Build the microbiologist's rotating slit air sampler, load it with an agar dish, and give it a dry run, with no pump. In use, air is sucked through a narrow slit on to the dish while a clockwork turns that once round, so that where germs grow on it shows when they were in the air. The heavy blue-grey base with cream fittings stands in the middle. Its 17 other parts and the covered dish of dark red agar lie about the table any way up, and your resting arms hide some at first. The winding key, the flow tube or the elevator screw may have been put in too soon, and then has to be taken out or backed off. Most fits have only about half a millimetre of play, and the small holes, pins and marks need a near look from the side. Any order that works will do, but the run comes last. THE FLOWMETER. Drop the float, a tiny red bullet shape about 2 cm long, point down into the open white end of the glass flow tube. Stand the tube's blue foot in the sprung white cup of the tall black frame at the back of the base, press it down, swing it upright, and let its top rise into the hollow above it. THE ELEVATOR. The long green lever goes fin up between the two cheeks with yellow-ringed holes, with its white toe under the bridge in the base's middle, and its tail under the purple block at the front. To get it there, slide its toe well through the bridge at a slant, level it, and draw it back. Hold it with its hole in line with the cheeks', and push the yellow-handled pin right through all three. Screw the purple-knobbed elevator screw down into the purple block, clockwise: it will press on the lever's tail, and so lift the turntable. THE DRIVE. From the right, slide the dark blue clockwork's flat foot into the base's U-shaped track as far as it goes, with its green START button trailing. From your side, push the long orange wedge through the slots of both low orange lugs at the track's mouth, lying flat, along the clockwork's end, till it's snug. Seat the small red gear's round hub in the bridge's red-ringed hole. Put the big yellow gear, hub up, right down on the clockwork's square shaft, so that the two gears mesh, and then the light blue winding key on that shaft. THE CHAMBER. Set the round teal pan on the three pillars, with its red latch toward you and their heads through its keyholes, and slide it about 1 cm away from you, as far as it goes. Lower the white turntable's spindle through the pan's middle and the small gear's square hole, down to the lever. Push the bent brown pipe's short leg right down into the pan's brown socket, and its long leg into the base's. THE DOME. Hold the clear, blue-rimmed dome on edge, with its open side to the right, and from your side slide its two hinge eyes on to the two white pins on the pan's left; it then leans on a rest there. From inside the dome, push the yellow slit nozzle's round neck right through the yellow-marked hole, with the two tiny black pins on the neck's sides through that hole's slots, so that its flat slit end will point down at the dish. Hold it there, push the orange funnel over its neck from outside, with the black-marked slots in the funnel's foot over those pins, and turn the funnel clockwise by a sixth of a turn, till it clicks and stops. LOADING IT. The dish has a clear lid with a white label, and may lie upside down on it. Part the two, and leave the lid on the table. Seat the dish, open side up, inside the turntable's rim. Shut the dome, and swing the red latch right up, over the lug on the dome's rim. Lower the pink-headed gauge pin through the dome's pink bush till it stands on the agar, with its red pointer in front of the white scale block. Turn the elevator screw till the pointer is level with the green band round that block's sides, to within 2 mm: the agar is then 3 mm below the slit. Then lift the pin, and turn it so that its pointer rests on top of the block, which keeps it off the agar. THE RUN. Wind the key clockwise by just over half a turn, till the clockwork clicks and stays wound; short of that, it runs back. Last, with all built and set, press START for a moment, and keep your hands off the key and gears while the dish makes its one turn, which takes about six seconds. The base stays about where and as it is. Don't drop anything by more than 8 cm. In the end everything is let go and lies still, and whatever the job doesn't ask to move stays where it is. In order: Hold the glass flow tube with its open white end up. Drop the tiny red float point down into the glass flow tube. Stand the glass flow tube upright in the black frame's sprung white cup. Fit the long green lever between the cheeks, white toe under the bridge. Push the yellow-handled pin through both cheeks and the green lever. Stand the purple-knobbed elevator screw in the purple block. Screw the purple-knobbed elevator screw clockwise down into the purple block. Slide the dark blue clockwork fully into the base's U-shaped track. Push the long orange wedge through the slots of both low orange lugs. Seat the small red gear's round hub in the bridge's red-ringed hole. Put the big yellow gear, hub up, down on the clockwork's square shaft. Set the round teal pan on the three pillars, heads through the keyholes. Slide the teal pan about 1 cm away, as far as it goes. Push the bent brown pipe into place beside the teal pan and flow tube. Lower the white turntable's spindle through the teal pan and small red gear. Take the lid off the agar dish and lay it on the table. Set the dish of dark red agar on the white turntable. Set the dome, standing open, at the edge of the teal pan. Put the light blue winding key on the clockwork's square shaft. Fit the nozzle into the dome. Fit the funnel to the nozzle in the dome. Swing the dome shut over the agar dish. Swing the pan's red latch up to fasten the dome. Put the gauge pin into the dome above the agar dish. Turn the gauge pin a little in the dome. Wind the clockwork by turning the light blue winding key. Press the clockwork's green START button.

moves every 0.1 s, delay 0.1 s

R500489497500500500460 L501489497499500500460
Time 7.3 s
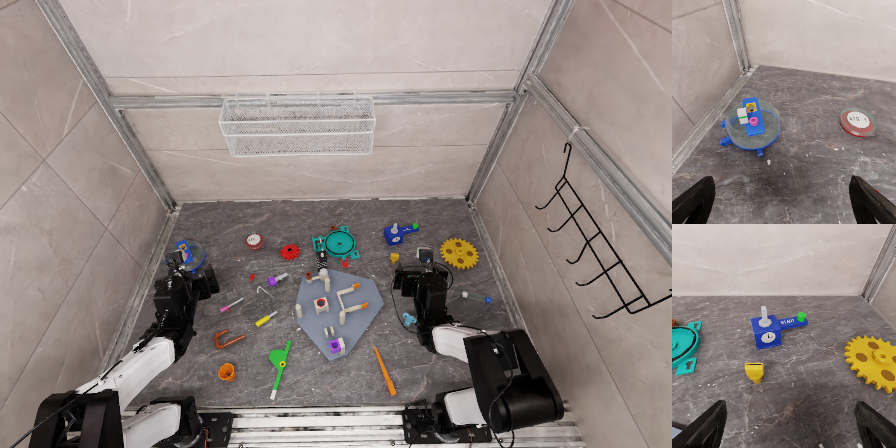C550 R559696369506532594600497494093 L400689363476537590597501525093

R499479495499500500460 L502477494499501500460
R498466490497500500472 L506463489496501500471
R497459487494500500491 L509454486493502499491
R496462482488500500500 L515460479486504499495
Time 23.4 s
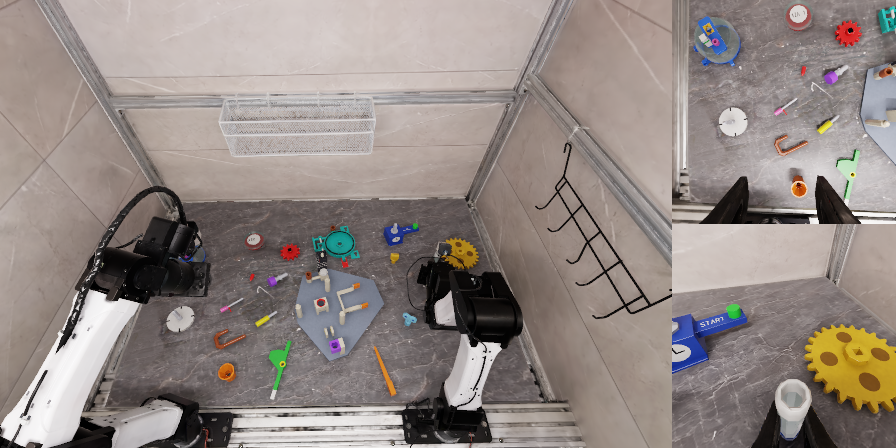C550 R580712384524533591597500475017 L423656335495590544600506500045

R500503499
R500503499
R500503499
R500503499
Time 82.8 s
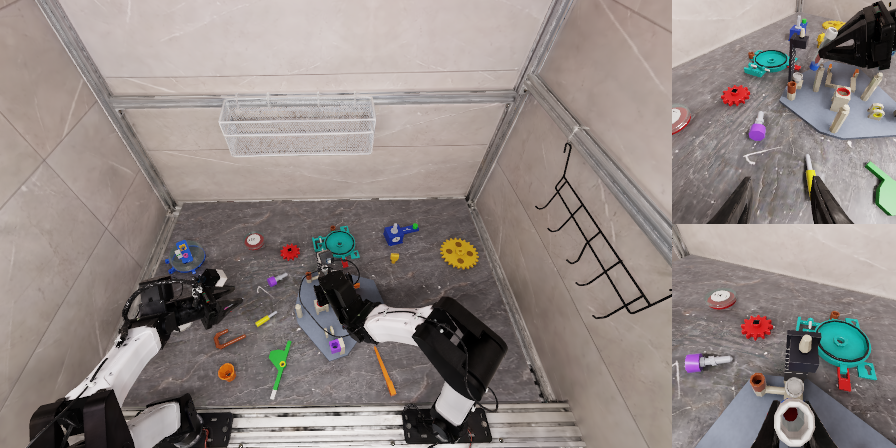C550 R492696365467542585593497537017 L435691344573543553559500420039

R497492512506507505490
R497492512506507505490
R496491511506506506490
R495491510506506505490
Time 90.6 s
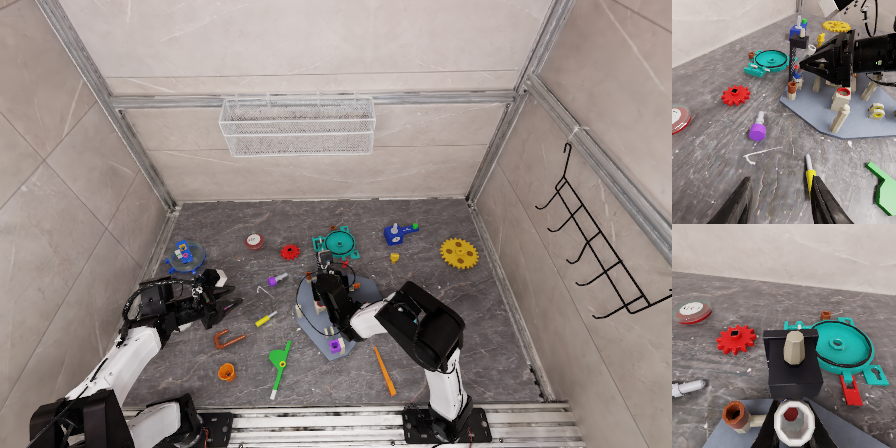C550 R491705374476534591597501525017 L435691344573543554560500420039

R502508496497499498490
R502507496498500498490
R502507497
R502507497
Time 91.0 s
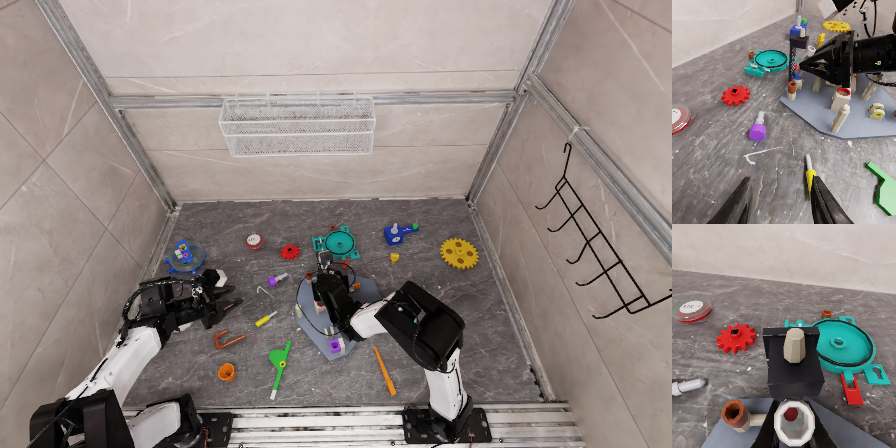C550 R491705374476534591597501525017 L435691344573543554560500420039

R502506497
R502506497
R501505497
R501504498
R501503499
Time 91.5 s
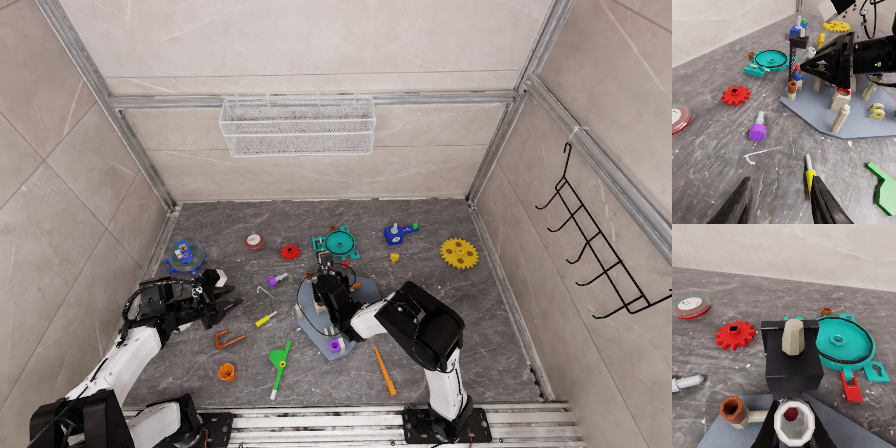C550 R492706373476535590597500525017 L435691344573543554560500420039

R501503499
R501502499
R501502499
R502501500
R502501500
R502501500
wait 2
R501501501497500499507
R501501502494500498500
R500500503491500497500
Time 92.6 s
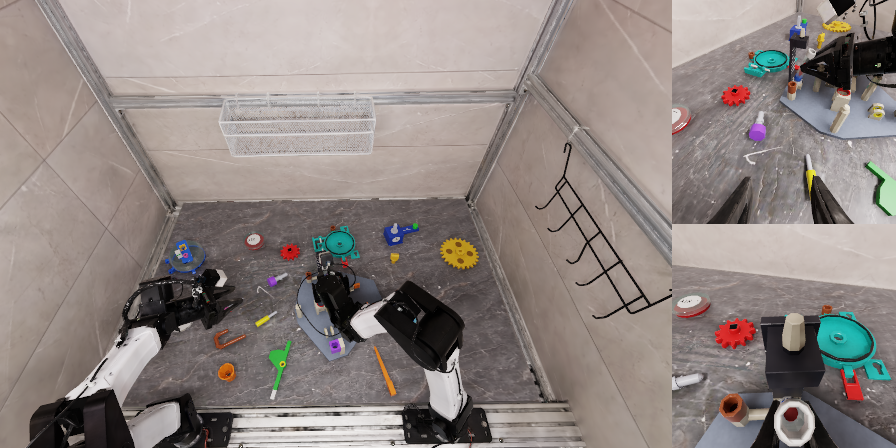C550 R492707373476536590597500525017 L435691344573543554560500420039

R499499503489500497500
R500500503488499497500
R500500503488499498500
R500500503488498498500
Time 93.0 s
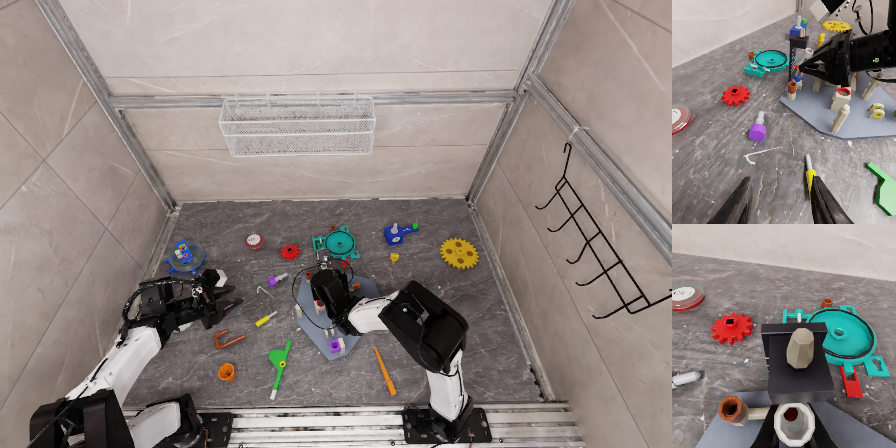C550 R491707374479544587597499524017 L435691344573543554560500420039

R500500503487498498500
R500500503487498498500
R500500503487499498500
R500500503487499499500
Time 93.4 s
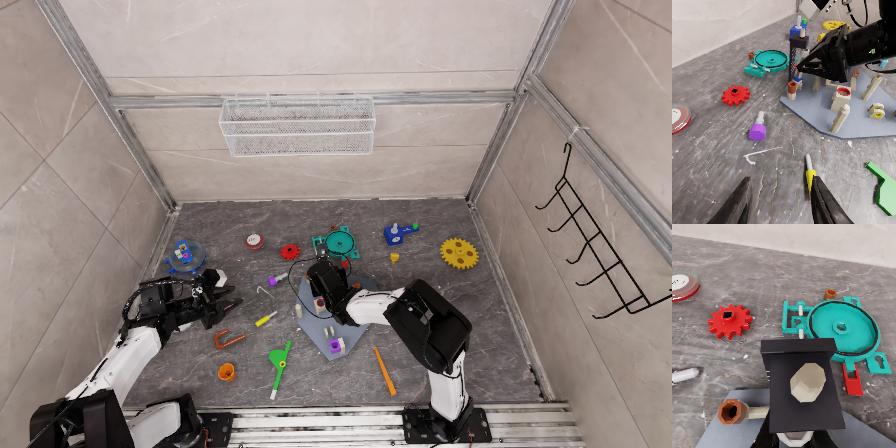C550 R491707375480553582597498525017 L435691344573543554560500420039

R501500503487499499500
R501500502490499499500
R500500502492499500500
R501500501495499500500
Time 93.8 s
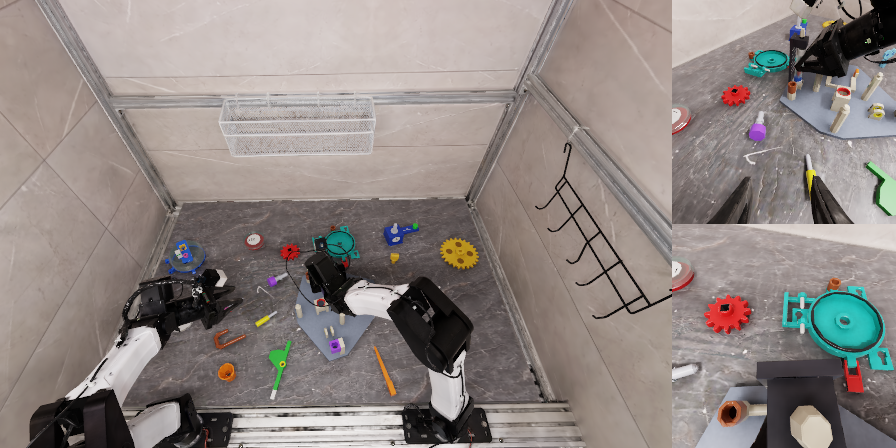C550 R491707376481562577597498525017 L435691344573543554560500420039

R501500501496499500500
R501500501497499500500
hold
hold
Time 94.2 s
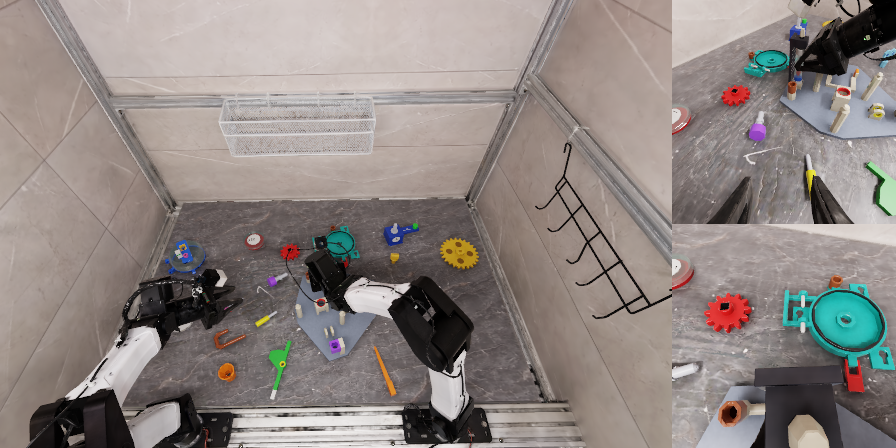C550 R491707376481563575597499526017 L435691344573543554560500420039

hold
hold
hold
hold
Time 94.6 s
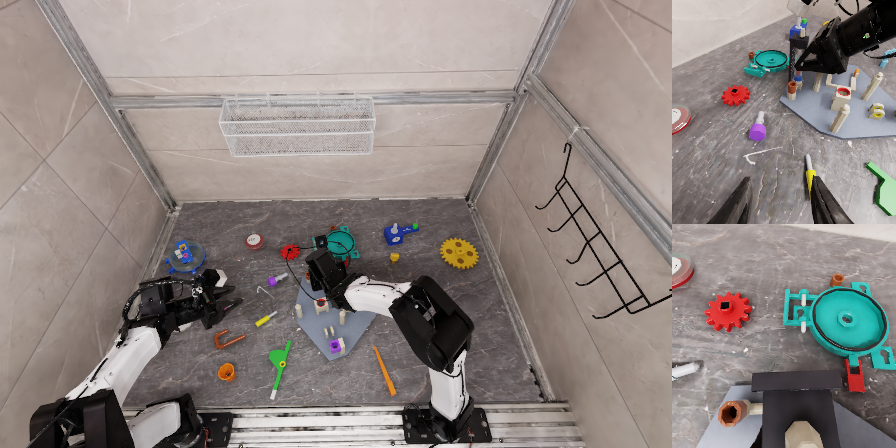C550 R491707376480564574597500526017 L435691344573543554560500420039

hold
R500498500
R500497500
R500497500500500500509
R500497500
R500497500501500500514
R500497500
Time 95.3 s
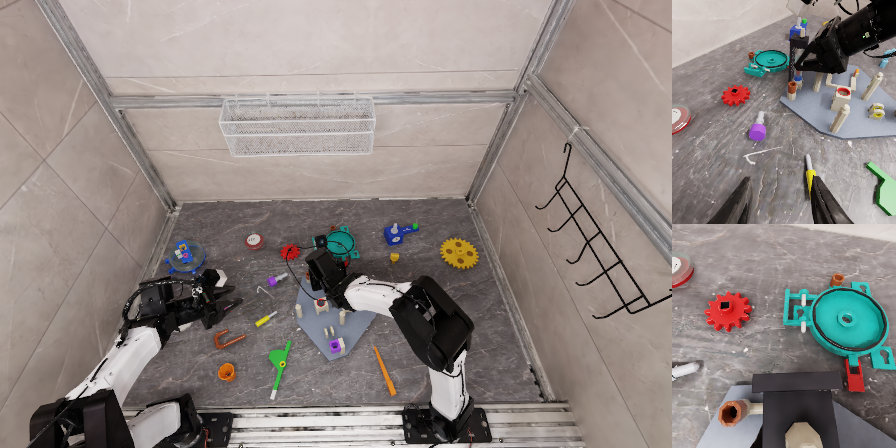C550 R491707376481566573597499526020 L435691344573543554560500420039

R497493503503500502496
R494489505505500504489
R493489505505500504494
R495489506505501503500
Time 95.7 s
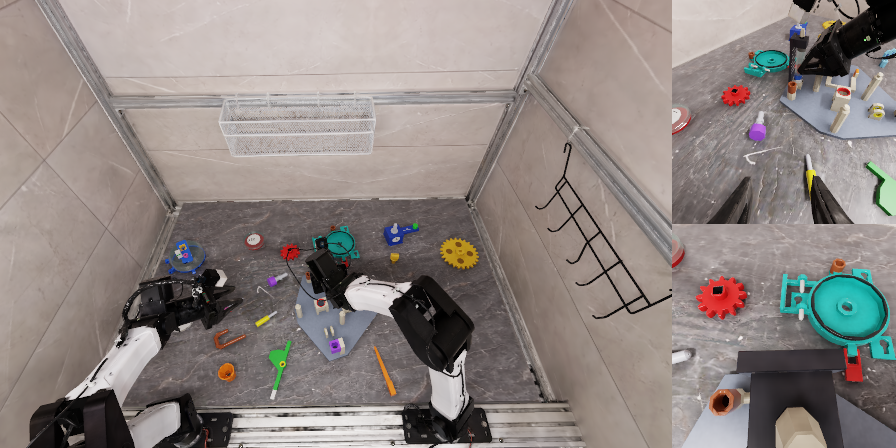C550 R492709374482568571596498526020 L435691344573543554560500420039

R496489506505501503500
R496491504504500503500
R496493502502500502500
R497496500
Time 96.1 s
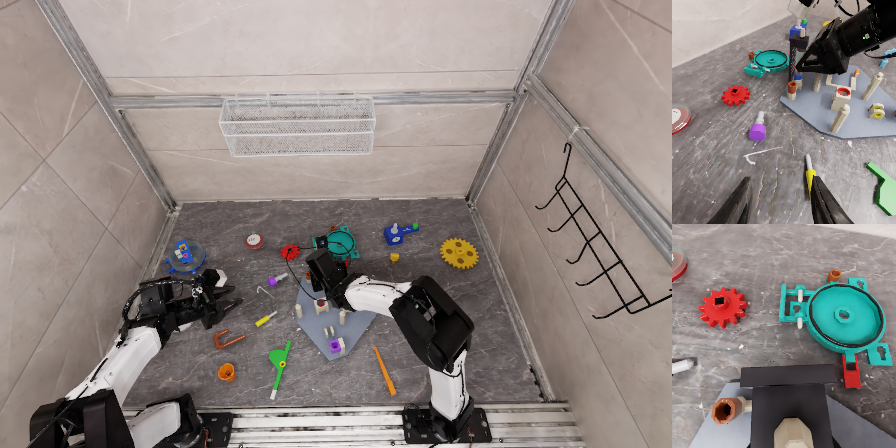C550 R492707376482566573597498525020 L435691344573543554560500420039

R498497500
R498497500
R499497500
R498497500
R499497500
R498497500
R499497500
R499497500
R499497501
R499497500
R498497500
R498498500
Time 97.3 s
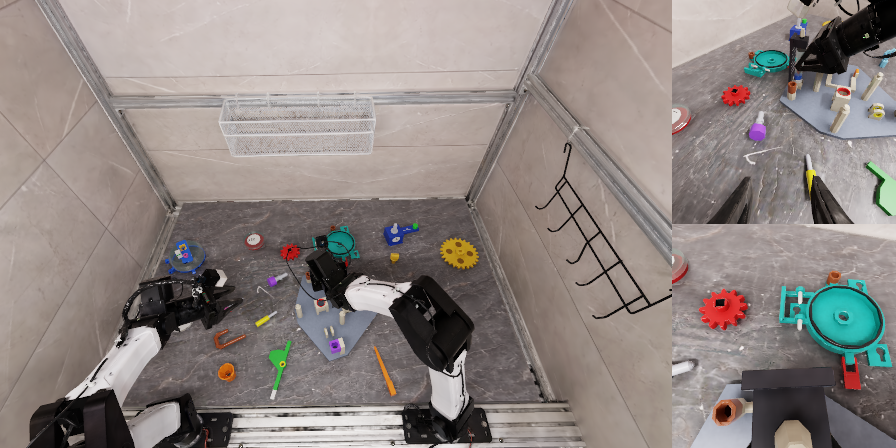C550 R492707376482565573597498525020 L435691344573543554560500420039

R499498500
hold
hold
R499499500501499501520
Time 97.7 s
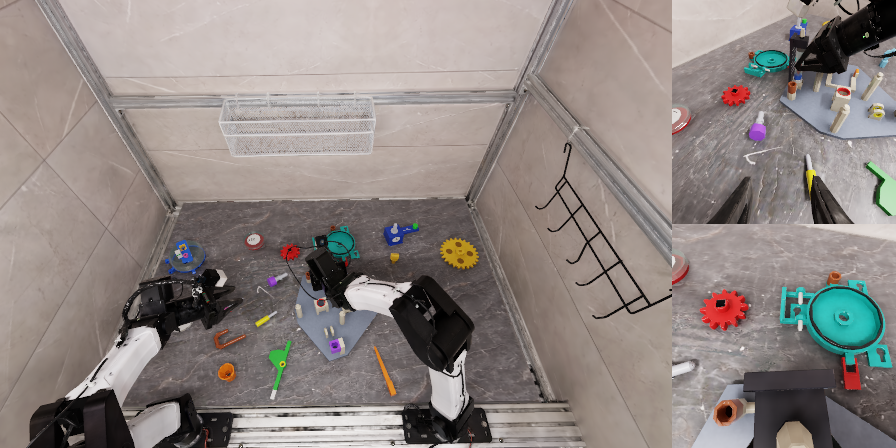C550 R492707376482565573597498525020 L435691344573543554560500420039

R500499500501500501520
R500499500501500500510
hold
hold
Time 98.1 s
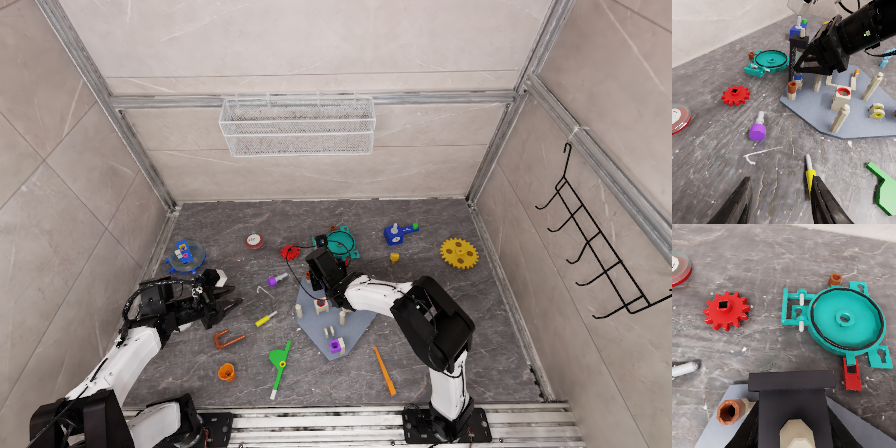C550 R491706376481565574597499526039 L435691344573543554560500420039

hold
hold
R502502500
R502502500
R502503499
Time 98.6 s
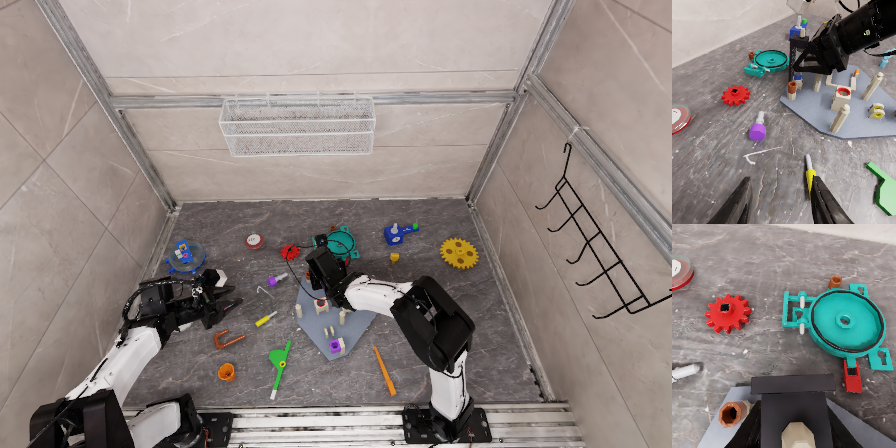C550 R491706376481564574597500526039 L435691344573543554560500420039

R502503499
R502503499
R502503499
R502502499
R501502500
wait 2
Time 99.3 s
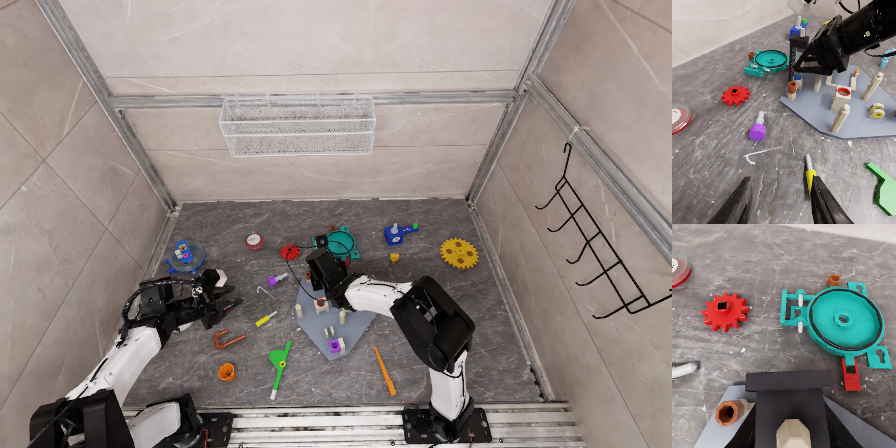C550 R492706376481565574597499525039 L435691344573543554560500420039

R501497496 L496516490484487506488
R501493491 L492533479469475512488
R503487486 L496536466462467517493
R504482481 L500537458460464519500
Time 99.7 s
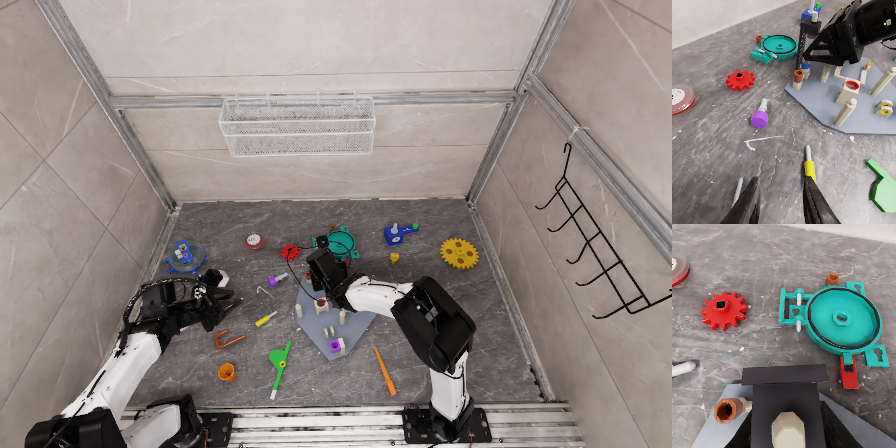C550 R492706375482564574597499525039 L435693341563554556568496427028

R507483460491487496500 L506532453462464519500
R510488441483474492500 L509527451464465519500
R525486440483462495500 L512521452465467519500
R537483446486455500500 L513514454468467519500
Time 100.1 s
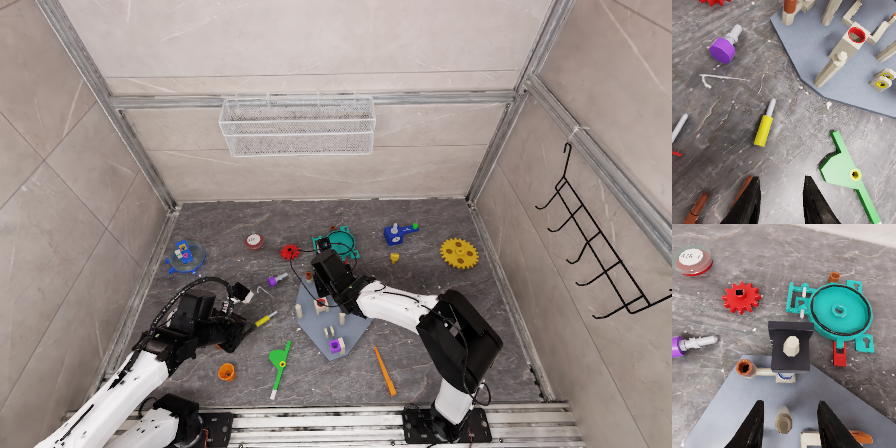C550 R495698365474568569593498537039 L445701325541581542582487445028

R553486456493455506500 L516514453467468521500
R555487460500454511500 L518516449466470522500
R550489458509455514500 L526514459471476520500
R545487459516457517500 L533511469478482516500
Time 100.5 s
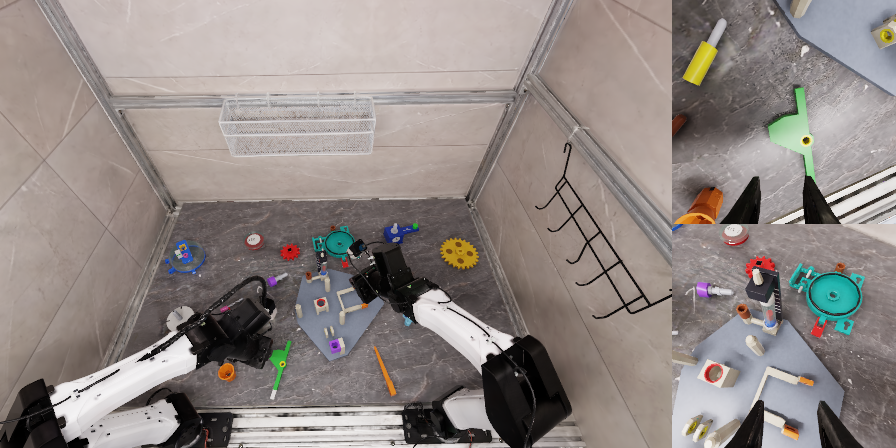C550 R518691356451568555577504564039 L456705309519597515593487465028

R542490463520466517500 L520517479485487514500
R542492468521474517500 L505523484490492512500
R534498475516484514500 L493519488494495510500
R527500483511491511500 L492511492496497508500
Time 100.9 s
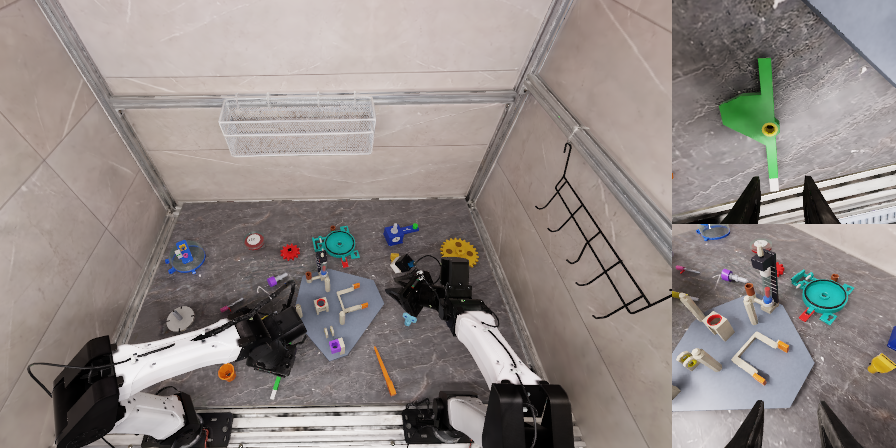C550 R540691349434553554564501577039 L465710303507600502597494476028

R509497488507492509500 L493506495498498505500
R497495491504492507500 L494505496498499505500
R491497492501493506500 L494505495498499505500
R491499493500494506500 L494505495498499505500
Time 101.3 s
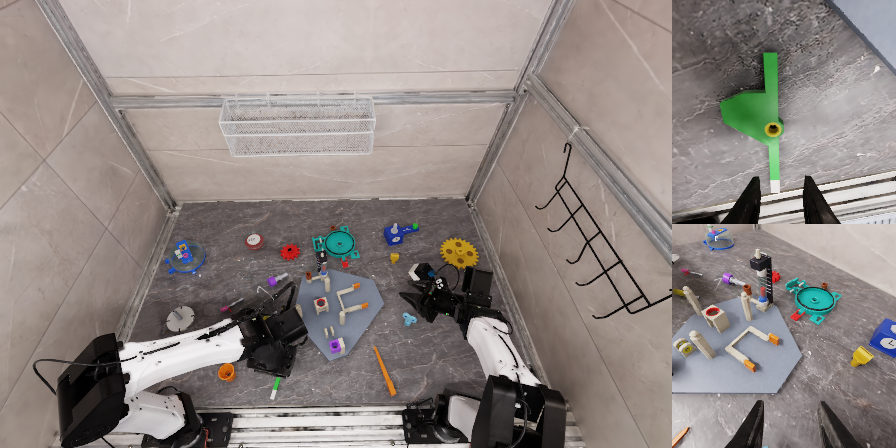C550 R546690347431545557562496578039 L464711303505600501597495478028

R492499493499495506500 L494504496498499505500
R493499494499495505500 L494503497499500504500
R494499495498496504500 L496501498
R496501496498498503500 L497500499
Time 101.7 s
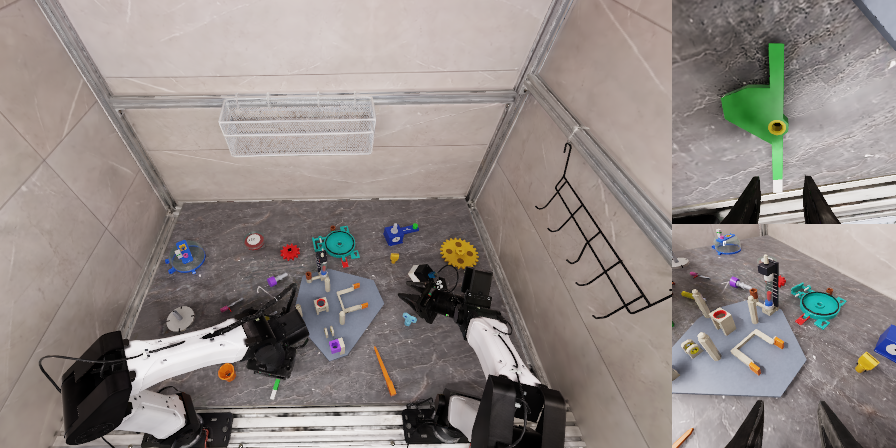C550 R545690347428543555559497580039 L463712302502600499598498479028

R498501497498499503500 L498500501
R499501498 L499500502
hold
R500502499
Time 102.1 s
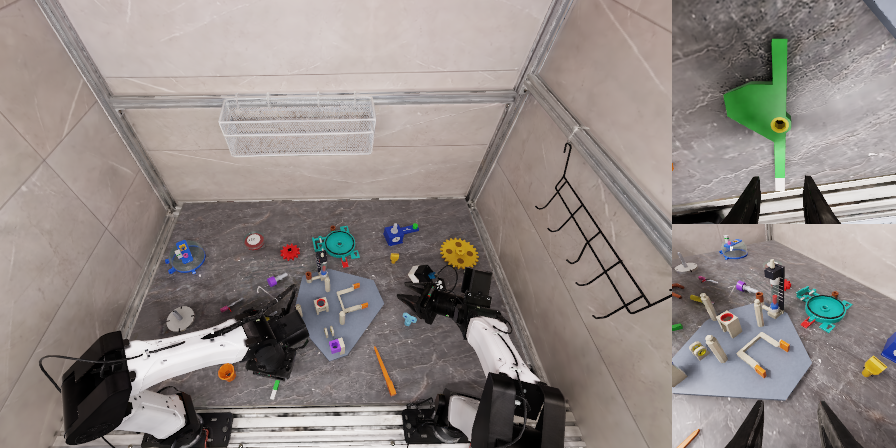C550 R544689346426541553558499582039 L463712302501600499598499479028

R501502499
R501502500
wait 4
L500506500
L500513500
L500513500
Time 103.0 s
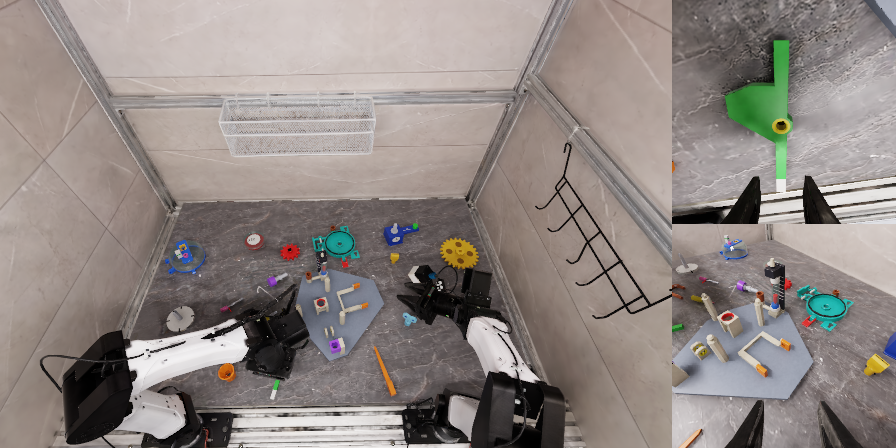C550 R544690346426541553558500581039 L462713302500600499598499479028

L500515500
L502514501
L502515501
L502514500
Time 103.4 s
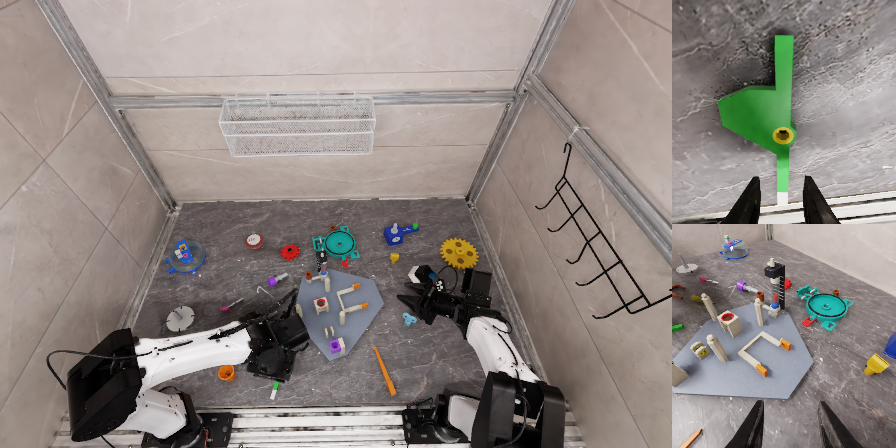C550 R544690346426541553558500581039 L462717302500600499598500479028

L503511501
L503510501
L502511501
L501512501
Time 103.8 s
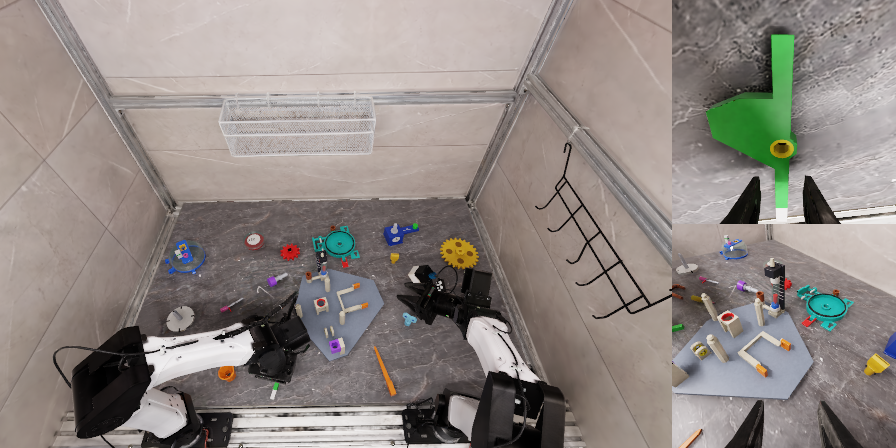C550 R544690346426541553558500581039 L462720302500600499598500479028

L501509501
L501506501
L501503500
L500503500
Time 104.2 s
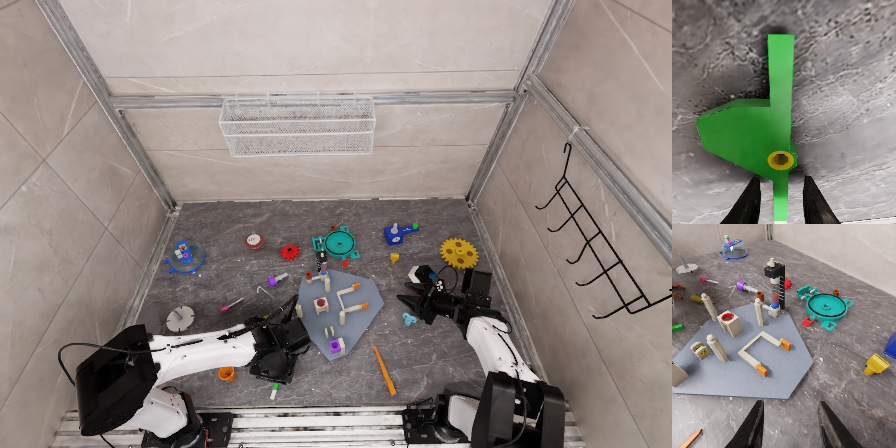C550 R544690346426541553558500581039 L462722302500600499598500479028

L500503500
L500503500
L500502500
hold
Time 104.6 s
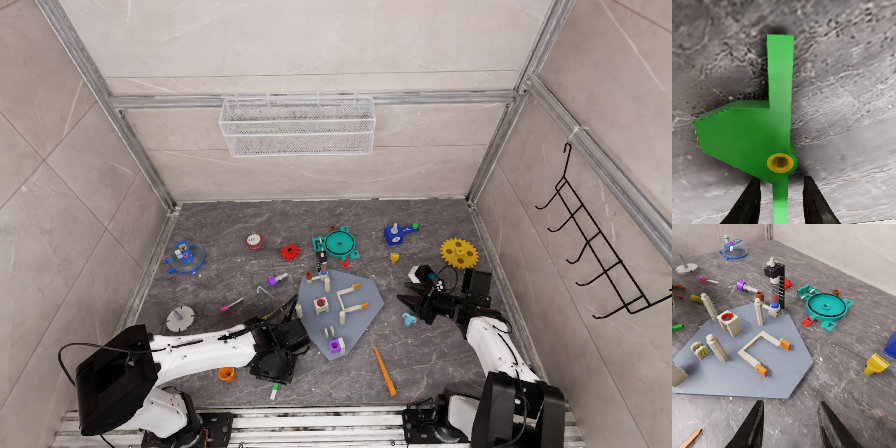C550 R544690346426541553558500581039 L462723302501600499598499479028

hold
hold
L500500499501500500472
L500500499501500500472
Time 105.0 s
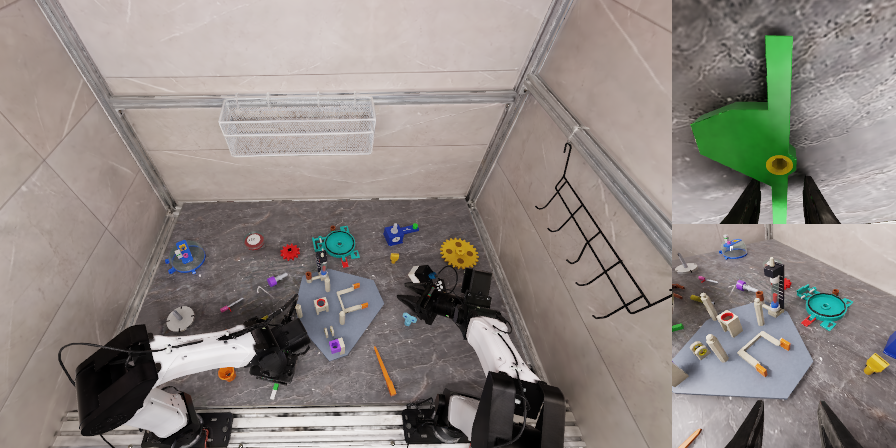C550 R544690346426542553558500581039 L463723302501600499598499479019

L500500500500500500490
L500500500500500499491
L500500499500500499491
hold
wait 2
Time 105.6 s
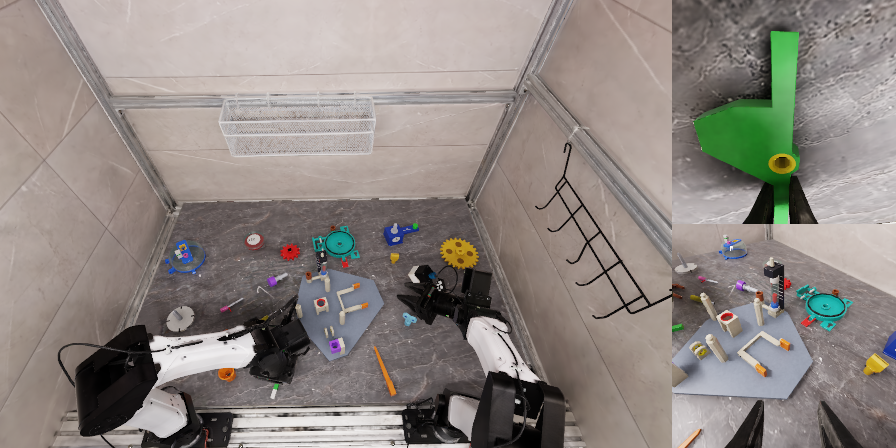C550 R544690346426541553558500581039 L462723302501600500598499478010

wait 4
L499498499499500501491
L497495498
L497493498
L497491498
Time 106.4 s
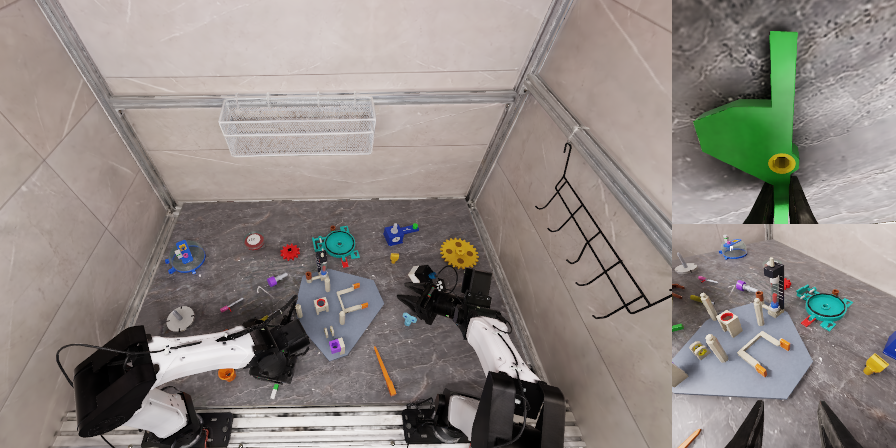C550 R544690346426541553558500581039 L462723302501600500598499478009

L497489498
L499487498499500501491
L500485499
L501483500
